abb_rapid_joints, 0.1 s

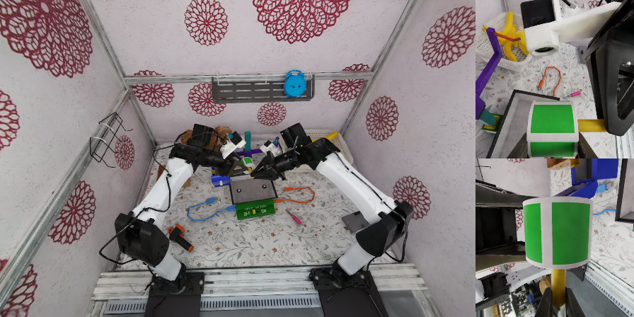R joints 29 96 101 -60 -49 47, 276 3 316, -4 84 -54, -1 -54 -84, 11. L joints -19 93 93 -49 49 29, 327 49 312, 14 -86 -50, -95 -25 17, 40. Camera -121 67 881, 64 -1 -77, -3 -100 -2
T_ROB_R: MoveAbsJ [29.2,96.2,100.5,-59.6,-49.1,46.7], vmax, fine, tool0;
T_ROB_R: g_MoveTo 11.1;
T_ROB_L: MoveAbsJ [-19.4,93.2,93.1,-49.4,49.2,29.4], vmax, fine, tool0;
T_ROB_L: g_MoveTo 39.8;

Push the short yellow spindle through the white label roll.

T_ROB_R: MoveAbsJ [28.8,97.9,102.0,-59.8,-49.5,46.2], vmax, fine, tool0;
T_ROB_R: g_MoveTo 9.1;
T_ROB_L: g_MoveTo 0.0;
